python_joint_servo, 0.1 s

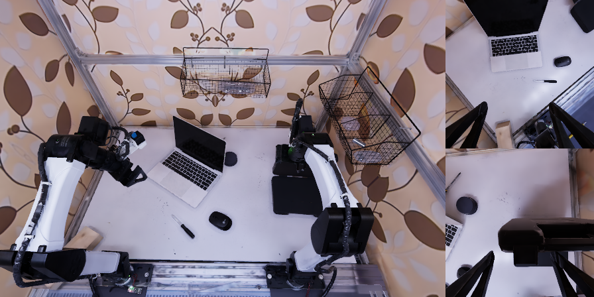R joints 1 91 87 -61 2 5, 374 -307 209, 43 -2 -90, -8 -100 -1, 84. L joints -3 78 96 -87 17 34, 264 246 293, 34 -30 -89, -65 -76 1, 93. Camera -130 -58 888, 63 2 -77, 1 -100 -1
right.servo_j([0.010, 1.580, 1.517, -1.063, 0.041, 0.090])
right.gripper.move(0.084)
left.servo_j([-0.047, 1.364, 1.682, -1.522, 0.295, 0.601])
left.gripper.move(0.093)

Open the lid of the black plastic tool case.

right.servo_j([0.010, 1.593, 1.524, -1.049, 0.050, 0.079])
